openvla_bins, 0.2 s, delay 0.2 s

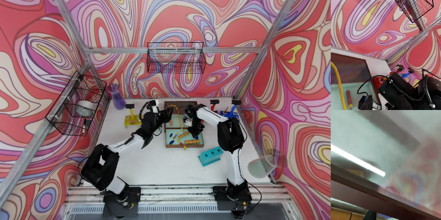R 212 179 954, 11 73 67, 82 -45 36, 28. L 27 -1 813, 61 -57 55, 57 -16 -80, 27. Camera 885, -1 -64 -77

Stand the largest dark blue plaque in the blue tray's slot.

128 118 115 127 128 128 63 128 128 128 128 128 128 75
